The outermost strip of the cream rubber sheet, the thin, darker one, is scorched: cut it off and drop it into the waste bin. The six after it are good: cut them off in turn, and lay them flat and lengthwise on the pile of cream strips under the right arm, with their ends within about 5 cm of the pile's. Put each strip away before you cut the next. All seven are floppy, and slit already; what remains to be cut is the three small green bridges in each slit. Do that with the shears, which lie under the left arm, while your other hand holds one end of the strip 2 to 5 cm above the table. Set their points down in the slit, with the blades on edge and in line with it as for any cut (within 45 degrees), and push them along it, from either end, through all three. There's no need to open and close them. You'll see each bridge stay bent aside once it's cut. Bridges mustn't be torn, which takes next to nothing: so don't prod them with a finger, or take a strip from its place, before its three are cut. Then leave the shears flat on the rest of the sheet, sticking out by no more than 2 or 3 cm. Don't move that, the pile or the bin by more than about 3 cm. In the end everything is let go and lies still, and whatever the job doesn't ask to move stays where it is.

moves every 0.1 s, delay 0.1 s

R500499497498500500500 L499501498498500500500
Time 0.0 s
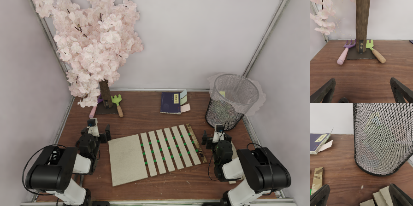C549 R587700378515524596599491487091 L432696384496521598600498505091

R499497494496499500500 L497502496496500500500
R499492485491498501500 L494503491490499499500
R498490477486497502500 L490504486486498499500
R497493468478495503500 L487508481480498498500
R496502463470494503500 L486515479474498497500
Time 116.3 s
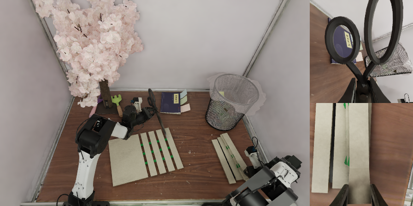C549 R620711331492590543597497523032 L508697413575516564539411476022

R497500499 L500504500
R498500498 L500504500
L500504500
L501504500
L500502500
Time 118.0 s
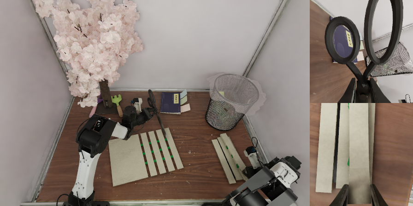C549 R619711330491590543597499523041 L508698413575517564539411477022

hold
hold
hold
hold
hold
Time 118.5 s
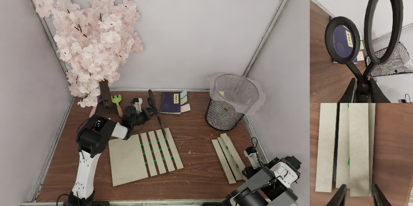C549 R619711330491590542597499523039 L508698413576517563539411477022

hold
R501499501
R501498501
R501498501
R502498501
R502499501
R502498501
R501499501
R501499501
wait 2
R500494504501500500500
R498489507
R489482515504500501500
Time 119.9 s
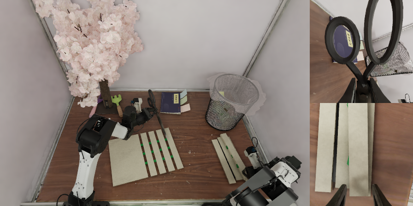C549 R620710331491590542597499523039 L508698413576517563539411477022

R478477522506500502500
R466479524507501504500
R461482525508502505500
R459487523509503507500
R456494519508504508500
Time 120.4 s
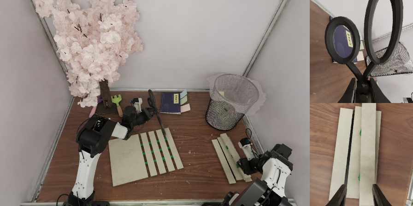C549 R611702339490587548596496527039 L508698413576517563539411477022

R455499516508505509500
R455500516509505508500
R471500512507506506500
R473500511507506505500
R472501512507507504500
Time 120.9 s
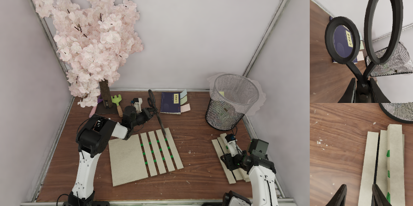C549 R592701344483581556596501528039 L508698413576516563539411477022

R464502512508505503500
R462501511509506503500
R465500511509508504500
R472500511509509504500
R473500509509510504500
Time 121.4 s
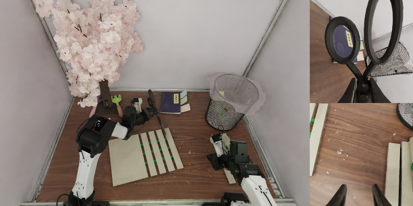C549 R574702346477577560594502533039 L508698413576516563539411477022

R471500508510511504500
R474499507510509503500
R474499508510510504500
R473498508511511504500
R472498508511510504500
